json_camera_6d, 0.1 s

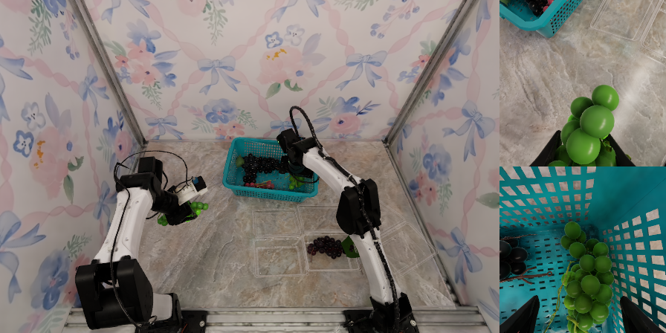R 187 19 1038, 16 26 95, 97 16 -21, 79. L -186 140 815, 44 36 82, 49 67 -56, 41. Camera 888, 0 -63 -78
{"right": {"position": [0.187, 0.019, 1.038], "rotation": [0.204, -0.952, 0.227, 0.966, 0.158, -0.206], "gripper": 0.079}, "left": {"position": [-0.186, 0.140, 0.815], "rotation": [0.748, -0.653, -0.118, 0.494, 0.666, -0.559], "gripper": 0.041}}

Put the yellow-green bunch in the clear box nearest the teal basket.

{"right": {"position": [0.189, 0.049, 1.085], "rotation": [0.193, -0.950, 0.247, 0.964, 0.136, -0.229], "gripper": 0.080}, "left": {"position": [-0.185, 0.140, 0.815], "rotation": [0.748, -0.653, -0.119, 0.493, 0.667, -0.559], "gripper": 0.000}}
